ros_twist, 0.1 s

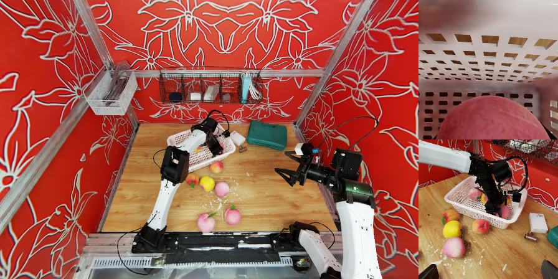R 212 -210 327, 60 74 -31, 78 -63 0, 88. L 488 13 47, 21 -42 -88, -90 -43 -1, 68. Camera -132 74 869, 65 -1 -76, -1 -100 0

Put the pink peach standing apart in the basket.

right_twist: {linear: {x: 0.000, y: 0.000, z: 0.000}, angular: {x: 0.00, y: 0.00, z: 0.00}}
right_gripper: {position: 0.088}
left_twist: {linear: {x: 0.001, y: -0.001, z: -0.013}, angular: {x: -0.01, y: -0.03, z: 0.02}}
left_gripper: {position: 0.027}
